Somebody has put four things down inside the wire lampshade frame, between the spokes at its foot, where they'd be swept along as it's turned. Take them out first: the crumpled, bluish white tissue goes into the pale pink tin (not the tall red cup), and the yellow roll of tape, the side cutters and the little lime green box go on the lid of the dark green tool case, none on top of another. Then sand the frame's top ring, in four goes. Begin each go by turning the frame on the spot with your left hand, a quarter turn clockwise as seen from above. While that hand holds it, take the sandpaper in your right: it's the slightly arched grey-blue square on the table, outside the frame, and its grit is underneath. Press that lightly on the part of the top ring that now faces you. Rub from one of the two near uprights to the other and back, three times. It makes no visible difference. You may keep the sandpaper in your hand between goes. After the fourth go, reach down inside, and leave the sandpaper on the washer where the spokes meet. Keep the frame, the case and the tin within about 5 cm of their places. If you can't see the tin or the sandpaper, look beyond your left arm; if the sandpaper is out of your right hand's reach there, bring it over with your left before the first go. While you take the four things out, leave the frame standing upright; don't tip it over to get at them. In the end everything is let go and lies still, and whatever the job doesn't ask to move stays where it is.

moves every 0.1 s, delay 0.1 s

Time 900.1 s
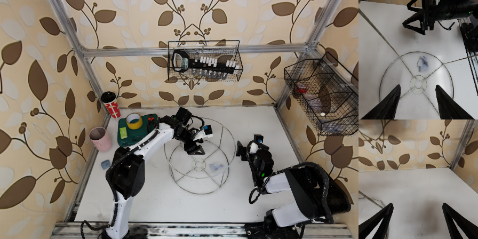C549 R579689379503523597600504496093 L522682364567574495500493400063

L530518484500515496500
L527516485500514496500
L528514487501514495500
L526514486500513496500
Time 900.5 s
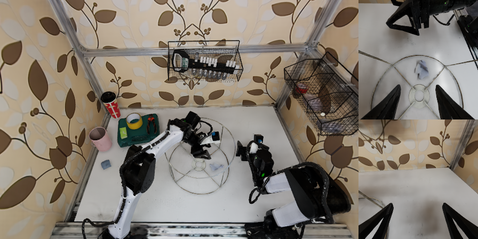C549 R579689379503523597600504496093 L530690363566574487487494401063

L520509485499510496500
L516506487499508497500
L513504488499506497500
L513504489498506497500
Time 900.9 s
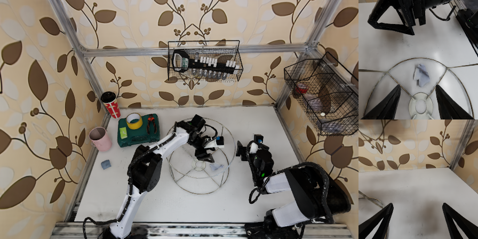C549 R579689379503523597600504496093 L534695361565574483480495402063

L513505488498505497500
L513505489498505497500
L512504489498504497500
L512504490498504497500
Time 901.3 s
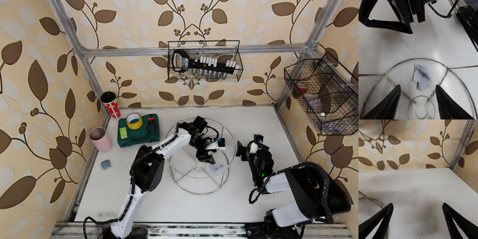C549 R579689379503523597600504496093 L536698361564574481478494403063

L512503490498504496500
L511501491499504496500
L511498492499504496500
L510496491499504496500
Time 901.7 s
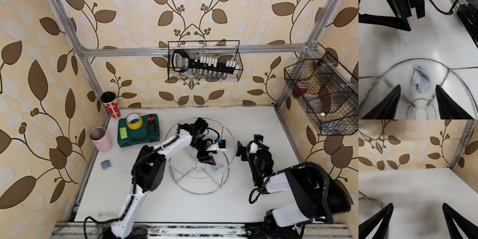C549 R579689379503523597600504496093 L537700360564574480477494403063

L509497491499503496500
L508496490498503496500
L508497490498503496500
L506497491498503497500
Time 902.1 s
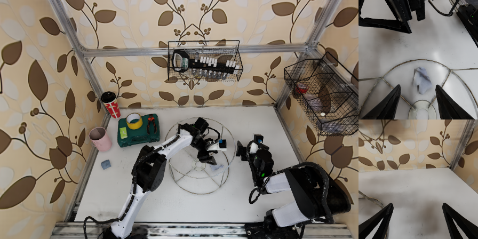C549 R579689379503523597600504496093 L538699360565573480476495403063

L504499493498502498500
L501500496
hold
hold
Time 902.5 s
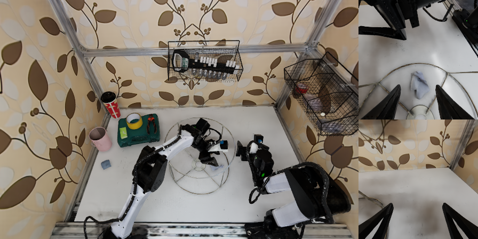C549 R579689379503523597600504496093 L539699358566572477474494404063

hold
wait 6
L503503504502499500500
L508506507503497499500
L510515505503497499500
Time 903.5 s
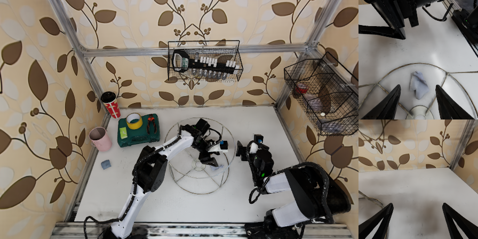C549 R579689379503523597600504496093 L539699358566571478474494404063

L510524502502497500500
L509530499
L509532499500498502500
L506526501500498502500
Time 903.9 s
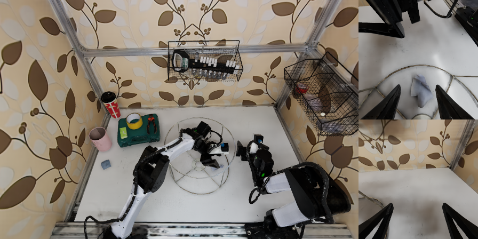C549 R579689379503523597600504496093 L542704358568570479474497403063

L503525500499498503500
L501523498498498504500
L501519498498498504500
L501516498498498504495
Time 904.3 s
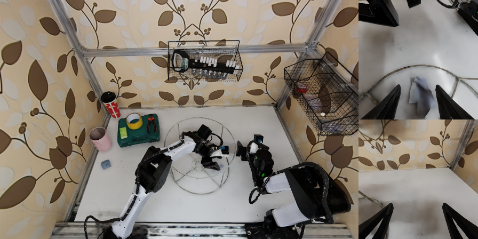C549 R579689379503523597600504496093 L543709357568570479474496404063

L500513499499498503495
L500511500499498503494
L499511501499498503494
L500510501499498503494
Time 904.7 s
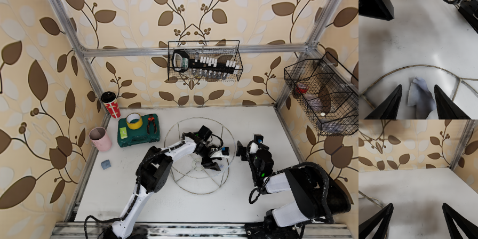C549 R579689379503523597600504496093 L543710357568570478474495404056

L500509501499498503494
L500506501500498502494
L501501501500499501494
L501498501501499500494
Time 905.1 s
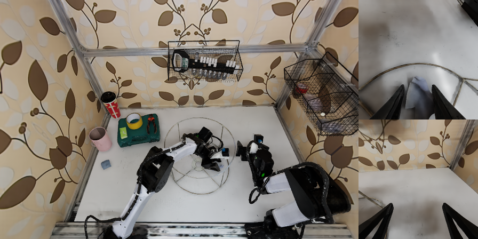C549 R579689379503523597600504496093 L543713357566572478475493403048

L500498501501500500494
L500498501501500500494
L500498500500500500494
L500498500500500499494
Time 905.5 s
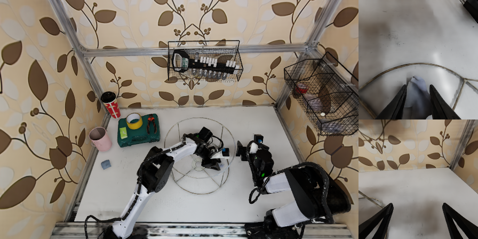C549 R579689379503523597600504496093 L543713357566572479476494403039

L500498500500501499494
L500498500500501499494
L500498499500501499494
L500498499500500500495
